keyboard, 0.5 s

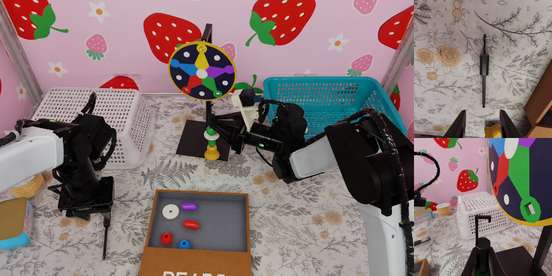R 17 552 576, -92 -2 39, 39 6 92, 14. L -239 626 367, 0 100 1, 99 0 14, 39. Camera 714, 0 73 69, 100 0 0

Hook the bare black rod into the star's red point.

R> d3 w11 x14 L> d2 f1
